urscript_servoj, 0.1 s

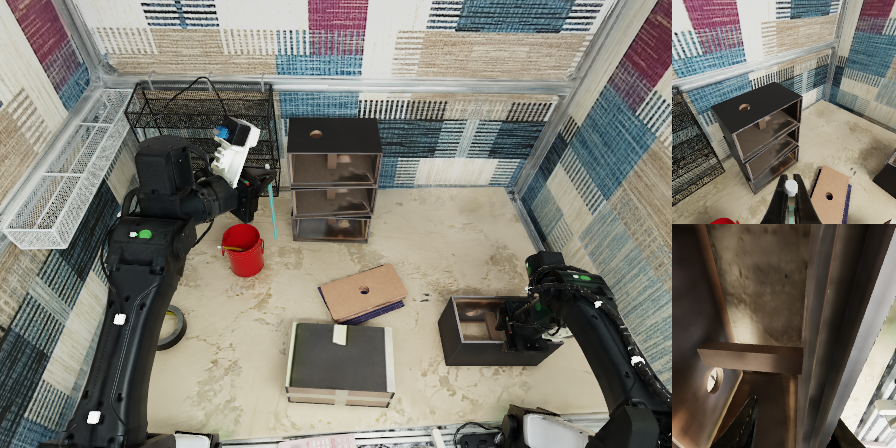R joints -10 66 53 -72 -8 84, 189 -313 116, 10 12 -99, -99 7 -9, 43. L joints -8 78 99 -38 36 10, 362 156 444, 68 -69 -25, -71 -71 1, 4. Camera -118 92 888, 64 -7 -77, -7 -100 3
servoj([-0.1688, 1.1477, 0.9334, -1.2588, -0.1351, 1.4685]) # right
rq_move(139) # right
servoj([-0.1390, 1.3601, 1.7195, -0.6612, 0.6282, 0.1829]) # left
rq_move(244) # left

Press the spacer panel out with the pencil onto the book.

servoj([-0.1637, 1.1835, 0.9215, -1.2926, -0.1162, 1.4819]) # right
rq_move(135) # right
rq_move(255) # left
